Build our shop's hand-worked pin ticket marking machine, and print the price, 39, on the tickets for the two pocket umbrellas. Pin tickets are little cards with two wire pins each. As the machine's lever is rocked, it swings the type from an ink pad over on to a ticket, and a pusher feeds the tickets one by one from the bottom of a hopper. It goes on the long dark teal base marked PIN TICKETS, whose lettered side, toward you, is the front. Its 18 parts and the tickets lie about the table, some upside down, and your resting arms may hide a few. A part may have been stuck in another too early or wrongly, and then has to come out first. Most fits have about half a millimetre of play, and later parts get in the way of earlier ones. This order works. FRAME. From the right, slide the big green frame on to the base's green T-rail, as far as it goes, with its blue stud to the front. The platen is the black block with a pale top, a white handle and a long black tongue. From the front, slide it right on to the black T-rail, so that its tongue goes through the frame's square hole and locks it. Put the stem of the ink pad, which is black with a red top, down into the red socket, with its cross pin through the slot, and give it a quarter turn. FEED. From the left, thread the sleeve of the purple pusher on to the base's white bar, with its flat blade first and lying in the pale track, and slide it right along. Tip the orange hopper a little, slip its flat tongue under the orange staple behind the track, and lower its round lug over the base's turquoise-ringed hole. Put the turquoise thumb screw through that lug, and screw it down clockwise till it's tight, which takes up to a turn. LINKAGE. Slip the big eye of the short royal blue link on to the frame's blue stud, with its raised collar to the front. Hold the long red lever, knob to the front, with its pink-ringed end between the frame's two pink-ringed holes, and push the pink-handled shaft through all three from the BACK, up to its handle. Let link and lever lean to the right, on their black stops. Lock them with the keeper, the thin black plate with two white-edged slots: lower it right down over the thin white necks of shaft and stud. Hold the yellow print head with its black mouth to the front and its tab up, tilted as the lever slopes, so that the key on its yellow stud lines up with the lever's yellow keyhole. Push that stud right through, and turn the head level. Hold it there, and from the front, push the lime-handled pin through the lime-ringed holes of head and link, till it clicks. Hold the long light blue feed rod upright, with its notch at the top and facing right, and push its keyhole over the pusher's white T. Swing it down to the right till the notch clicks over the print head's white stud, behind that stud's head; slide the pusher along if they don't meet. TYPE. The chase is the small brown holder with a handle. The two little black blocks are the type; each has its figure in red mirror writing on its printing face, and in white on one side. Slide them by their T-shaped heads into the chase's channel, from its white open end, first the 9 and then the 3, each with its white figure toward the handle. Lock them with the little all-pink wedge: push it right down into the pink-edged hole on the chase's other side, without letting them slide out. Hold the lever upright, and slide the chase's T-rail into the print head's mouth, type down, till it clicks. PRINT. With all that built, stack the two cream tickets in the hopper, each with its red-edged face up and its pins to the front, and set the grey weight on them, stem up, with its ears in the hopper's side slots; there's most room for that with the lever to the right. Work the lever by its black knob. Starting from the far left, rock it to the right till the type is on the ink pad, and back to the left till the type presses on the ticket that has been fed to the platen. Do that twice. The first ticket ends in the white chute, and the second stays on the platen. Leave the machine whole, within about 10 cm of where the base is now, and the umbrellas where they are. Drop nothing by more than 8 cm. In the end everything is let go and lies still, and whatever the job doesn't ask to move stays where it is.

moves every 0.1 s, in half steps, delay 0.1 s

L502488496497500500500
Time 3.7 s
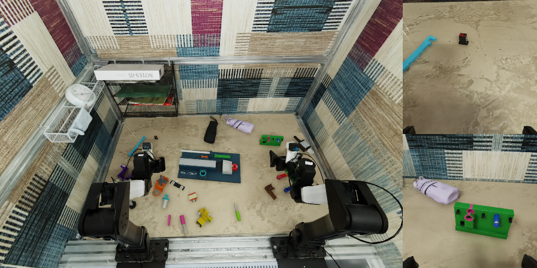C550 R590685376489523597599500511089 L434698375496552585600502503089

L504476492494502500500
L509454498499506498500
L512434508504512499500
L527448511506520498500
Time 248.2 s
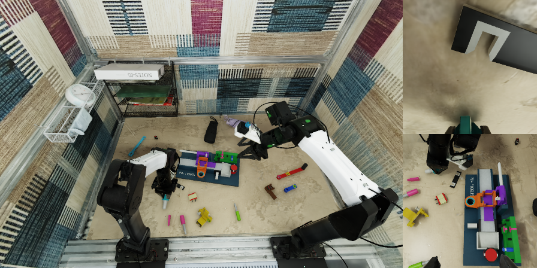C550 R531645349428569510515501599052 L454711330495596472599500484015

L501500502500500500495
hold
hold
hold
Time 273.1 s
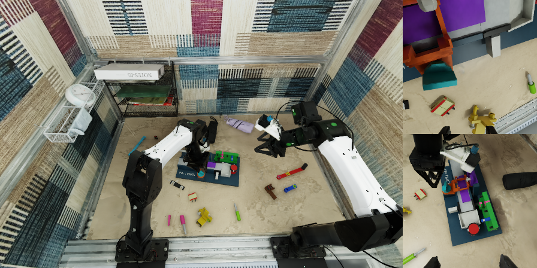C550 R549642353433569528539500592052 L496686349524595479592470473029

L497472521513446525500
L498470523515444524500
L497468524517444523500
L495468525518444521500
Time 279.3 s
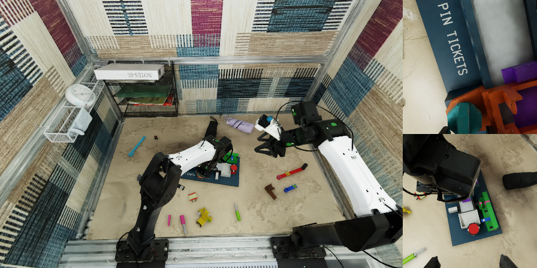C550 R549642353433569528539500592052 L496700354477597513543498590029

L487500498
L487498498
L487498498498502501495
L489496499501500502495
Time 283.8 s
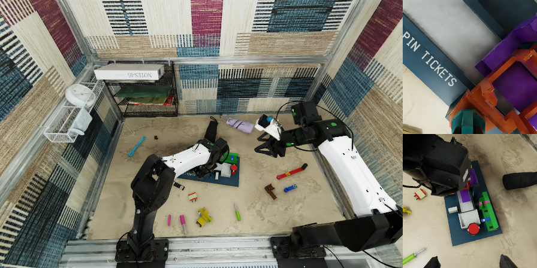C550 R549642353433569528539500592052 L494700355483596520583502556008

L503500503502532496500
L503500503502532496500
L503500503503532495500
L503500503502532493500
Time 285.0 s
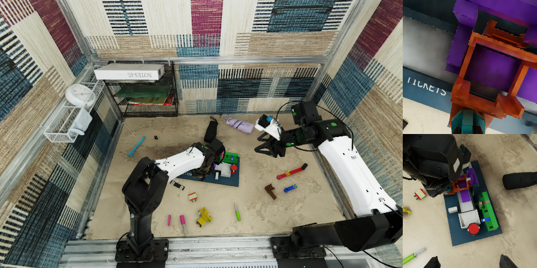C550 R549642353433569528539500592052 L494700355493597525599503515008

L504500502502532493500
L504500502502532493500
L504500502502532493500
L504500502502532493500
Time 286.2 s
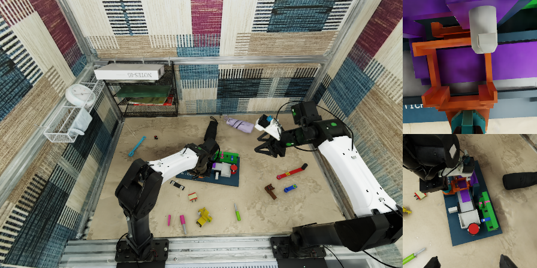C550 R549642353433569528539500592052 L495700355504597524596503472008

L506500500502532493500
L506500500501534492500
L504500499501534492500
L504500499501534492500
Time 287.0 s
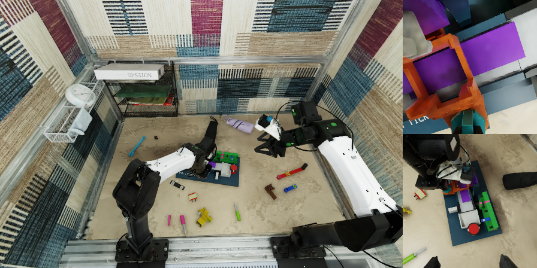C550 R549642353433569528539500592052 L495700355511597521584503445008

L504500499501532492500
L504500499501534492500
L504498499501534492500
L504500499501534492500
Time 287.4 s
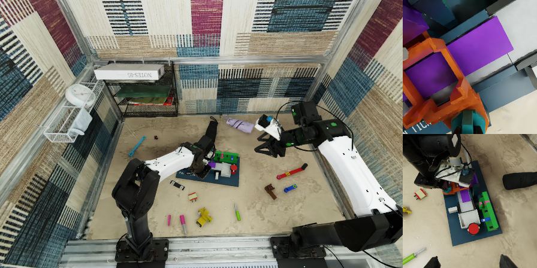C550 R549642353433569528539500592052 L495700355514597519575502434008

L504500499502532493500
L506500498502532493500
L506500498502532493500
L505500496499534493500
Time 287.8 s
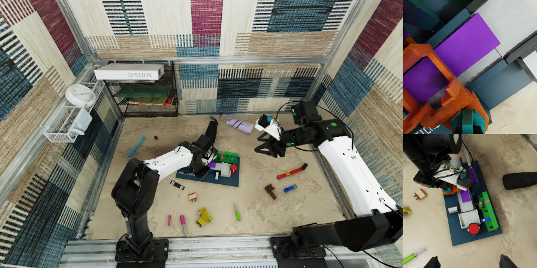C550 R549642353433569528539500592052 L495700355517597517565502424008

L505500496499534493500
L506498498499534493500
L507498499499534493500
L506498500499530493500
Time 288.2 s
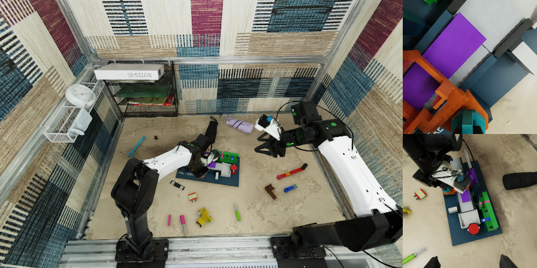C550 R549642353433569528539500592052 L495701355519597515553502415008

L507498502499528493500
L507498502499520493500
L507498502499516493500
L507498502498510494500
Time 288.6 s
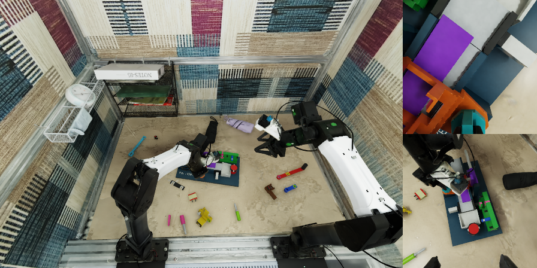C550 R549642353433569528539500592052 L495701355521597513545502411008

L507498502498508494500
L507498502498506494500
L507498502499504493500
L507498502499504493500
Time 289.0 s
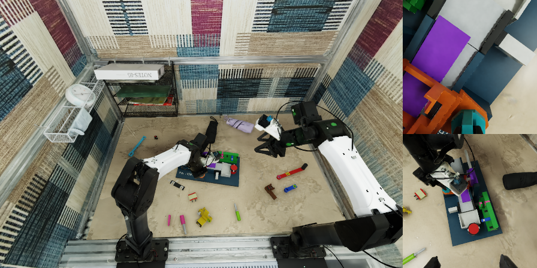C550 R549642353433569528539500592052 L495701355521597512543502410008

L507498502498502494500
L507498502
L507498502
L506498500
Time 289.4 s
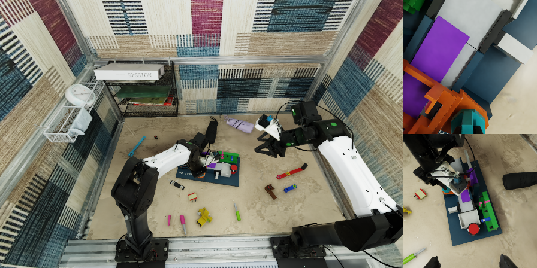C550 R549642353433569528539500592052 L495701355523597511542500409008

L506498500
L506498500
L506498500
L504498499
L504498499502508499500
L502496499502516499500
L502498499502524499500
L502498499500528497500
L503498497502530499500
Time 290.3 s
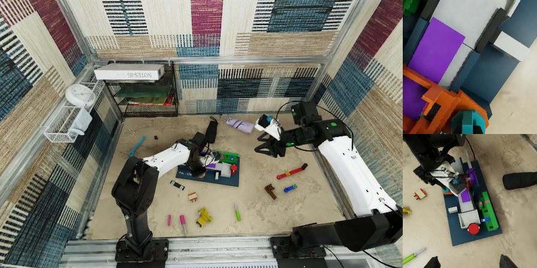C550 R549642353433569528539500592052 L495701355524597509535500406008

L503498497502530499500
L503498497503532497500
L503498497503534497500
L503498497503534497500
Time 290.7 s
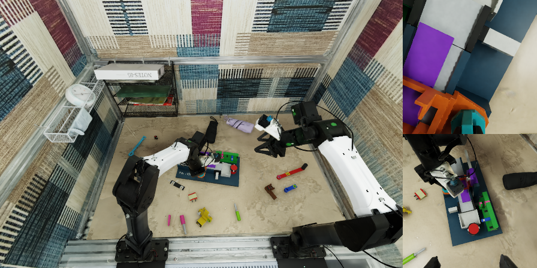C550 R549642353433569528539500592052 L495701355525597506525500403008

L503498497503536497500
L503500497503534497500
L503500497503532497500
L502500499504526499500
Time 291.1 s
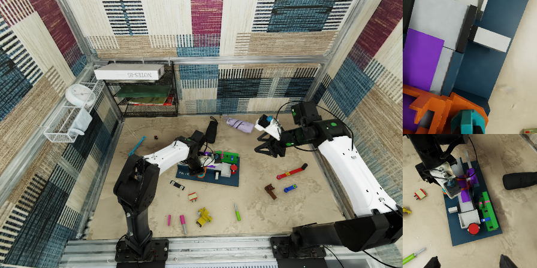C550 R549642353433569528539500592052 L495701355527596503515499401008

L503500497504524499500
L502500499504520499500
L503500500504518499500
L503500500504516499500
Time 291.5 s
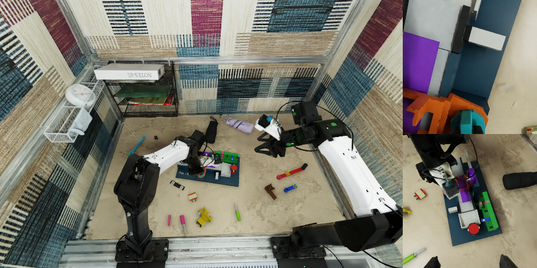C550 R549642353433569528539500592052 L495701355527596502511499401009

L503500500504516499500
L502500499504514499500
L502500499502510499500
L502500499502508499500
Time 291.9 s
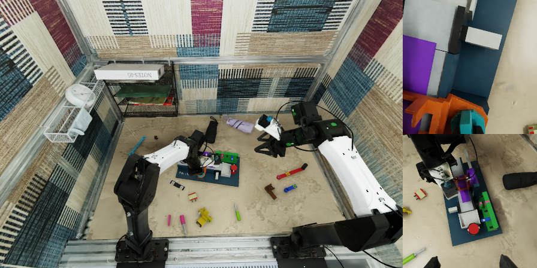C550 R549642353433569528539500592052 L495701355527596502507500400009

L502500499502504499508
hold
hold
hold
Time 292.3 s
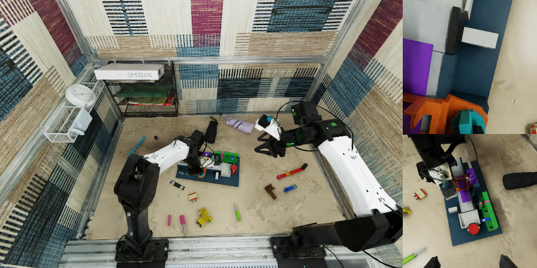C550 R549642353433569528539500592052 L495701355528596502504501400010

L503500497497492500500
L505498496494486502500
L505498496494486502515
L502498499494486502515
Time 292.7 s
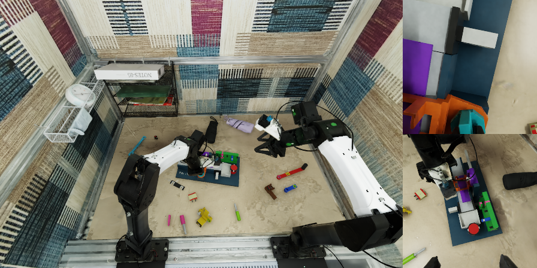C550 R549642353433569528539500592052 L495700355528596502504500400015

L500502500495486504510
L495508497495486507500
L492510496495484507500
L490510498495484507500
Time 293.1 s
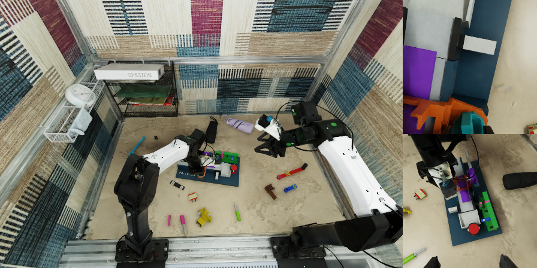C550 R549642353433569528539500592052 L497699355530595501504500400024

L490510498495486507500
L490510498498488507500
L492510499498490507500
L492508499500494506500
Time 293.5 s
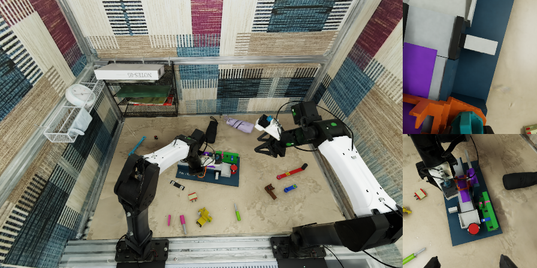C550 R549642353433569528539500592052 L496699355529596502508499400024

L492508499
L494508500
L496506498
L497506497
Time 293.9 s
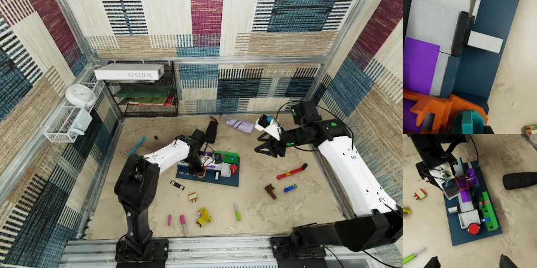C550 R549642353433569528539500592052 L496700355527596502510500401024

L499504498
hold
hold
hold
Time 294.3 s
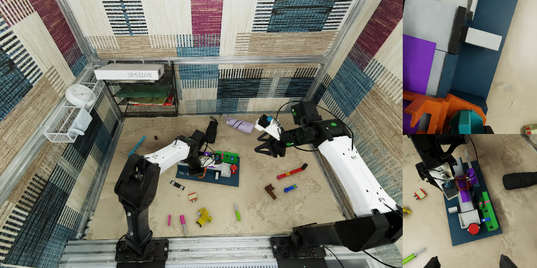C550 R549642353433569528539500592052 L495700355527596502510499401024

hold
R507506502493506501495 L497480497498500501500
R512512505487514500495 L492462494
R523526512479524500494 L497440500499496498500
R531538515470532499494 L503422510503496495500
R540550519463538497494 L513412515510490487500
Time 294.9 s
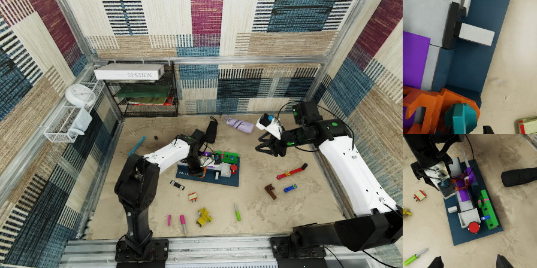C550 R551643354434569529546506589044 L495697354525597499510497401024

R545554519462542495495 L517414514510486481500
R547556515462544495494 L522408510512480474500
R549556511462546495500 L529398512513478466500
R550554510462546495495 L534382516515474459500
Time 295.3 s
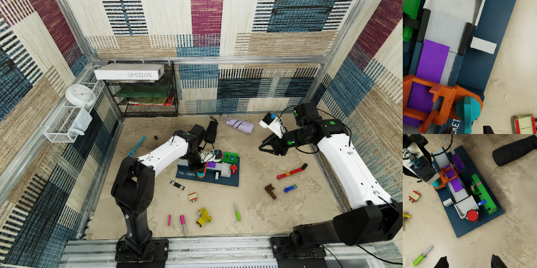C550 R557650357440575529562521575036 L497689355531595504517499401024

R550552510462544495500 L537372519518472453500
R539542506471534496500 L530392517516476460500
R538542502471534496500 L527390516515478459500
R538542499471534496500 L524390513514478457500
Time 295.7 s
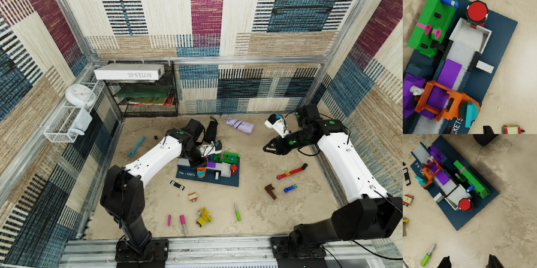C550 R562656358445579528574531559033 L500676356544589514528501404024

R534538500475530495500 L520402512510482463500
R540542500472534495500 L519394507513484460500
R543546498469538495500 L518388503513484460500
R550550497465544496500 L514390501513486460500
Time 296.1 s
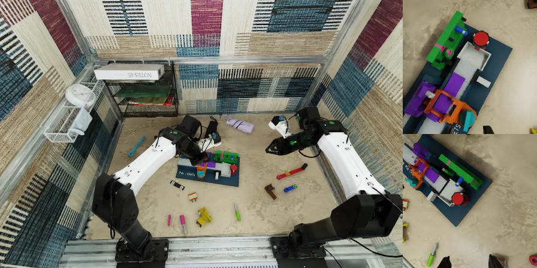C550 R567660359449582527582537544033 L502666356554581521536499407024

R553554494462546495500 L512394498515488461500
R553554492462546495500 L508412501513492468500
R553554489464548494500 L507432499511494475500
R554552486464548494500 L507450502507496481500
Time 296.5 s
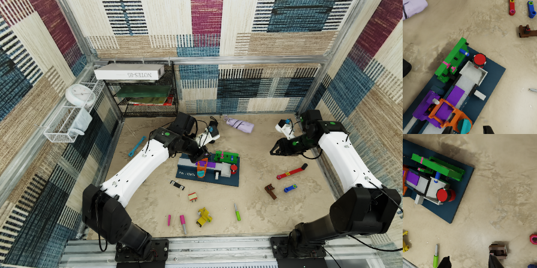C550 R574667359455586523589542518033 L503656355562574526541498409024

R552550485464548494500 L505458503508498485500
R552550485464548494500 L503460503510498487500
R551550480464548494500 L503462503510500487500
R550548476462548493500 L503462503510500487500
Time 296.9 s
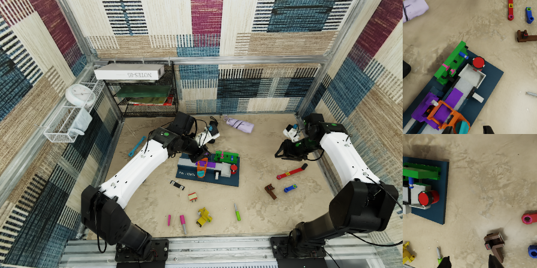C550 R581673358460590519590542491033 L503656355563573526542497409024

R552548475462548493500 L503462503511500488500
R552548472462548493500 L501464504509500489500
R552548469462548493500 L503476503506500492500
R550546466464548491500 L501490504
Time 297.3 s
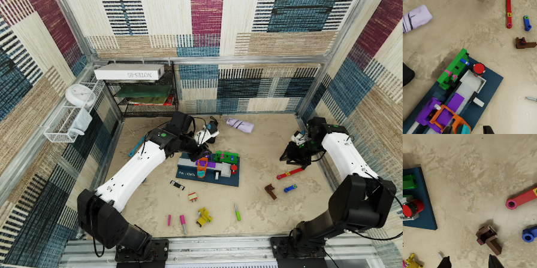C550 R588679356465593514585538464033 L503651355567569529541498409024

R547544466464548491500
R547544463464548491500
R547544460462548493500 L500504500
R548542457462550493500 L500504500
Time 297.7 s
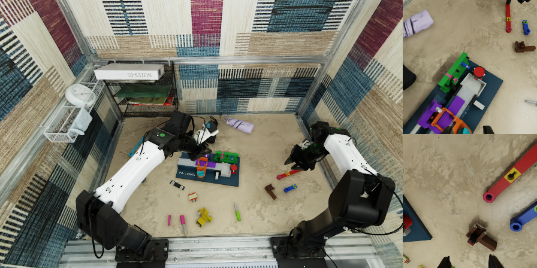C550 R595684353469595509575530441033 L503650356567568529541498409024

R545542454461548491500 L500504500
R541540452463548490500 L500504500
R538536452464544491500 L500504500
R530528459469534492500
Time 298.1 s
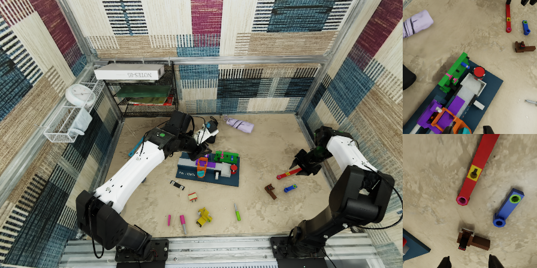C550 R600689348471596502559519422033 L503650356567568529541498409024

R526524462472528492500
R522522463475524492500
R520522462476522494500
R518518466479518494500
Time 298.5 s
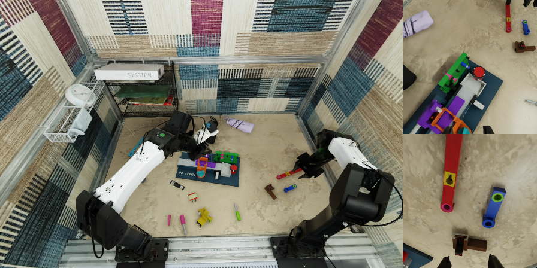C550 R603691346472596499548513413033 L503650356567568529541498409024

R517516467479516494500
R515516469479514494500
R516516466479514494500
R513516466479512494500
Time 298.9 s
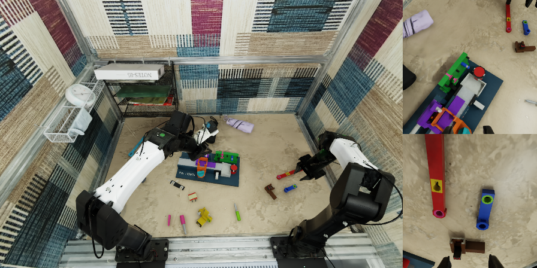C550 R605693345473596497542509410033 L503650356567568529541498409024

R511514467481510496500
R510512471482506497500
R508510472483504496500
R506508474485502497500
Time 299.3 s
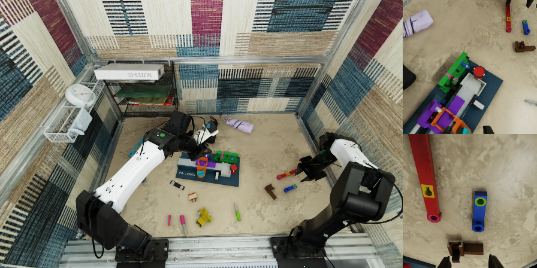C550 R606694344473596495539507408033 L503650356567568529541498409024

R505506475486502496500
R505506475486502496500
R505506475486502496500
R503506479489500496500
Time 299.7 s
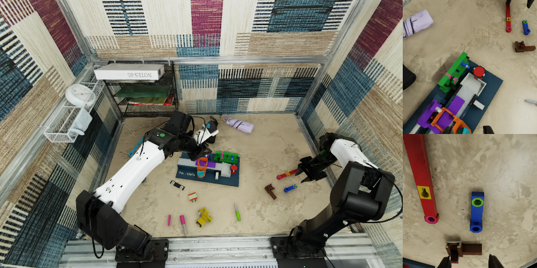C550 R606694343474596493538504408033 L503650356567568529541498409024

R503504485490500498500
R502502490
hold
hold
